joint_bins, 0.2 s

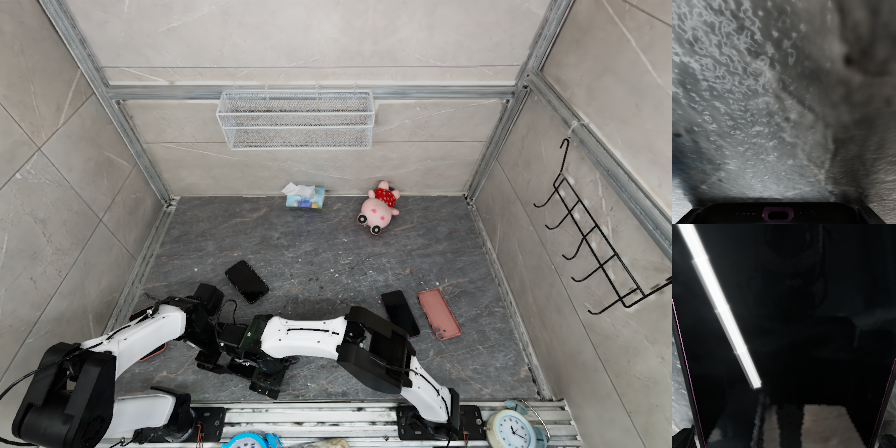R joints 75 124 93 -60 0 2, 111 85 18, -1 -2 -100, 95 -31 0, 84. L joints -13 75 32 -48 21 -85, 151 207 16, -12 -35 -93, 95 -31 0, 74. Camera -117 -57 888, 64 -1 -77, -1 -100 0

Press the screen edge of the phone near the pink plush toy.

128 128 128 128 128 128 238 128 128 128 128 128 128 176
